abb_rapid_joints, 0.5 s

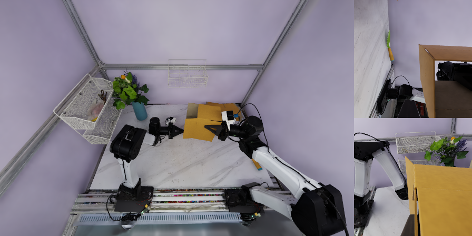R joints 15 66 42 30 -66 7, 258 -70 327, 16 99 1, 99 -16 -2, 2. L joints -16 110 44 60 73 -87, 333 48 157, 4 -100 -2, 5 -2 100, 0. Camera -81 70 798, 63 2 -78, 4 -100 1
T_ROB_R: MoveAbsJ [15.2,66.3,41.8,30.1,-66.2,6.8], vmax, fine, tool0;
T_ROB_R: g_MoveTo 1.6;
T_ROB_L: MoveAbsJ [-15.7,110.5,44.1,60.3,72.5,-86.6], vmax, fine, tool0;
T_ROB_L: g_MoveTo 0.0;

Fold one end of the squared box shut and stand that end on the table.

T_ROB_R: MoveAbsJ [15.1,66.2,41.8,30.1,-65.9,6.6], vmax, fine, tool0;
T_ROB_R: g_MoveTo 0.0;
T_ROB_L: MoveAbsJ [-22.3,101.8,49.4,49.7,65.7,-87.9], vmax, fine, tool0;
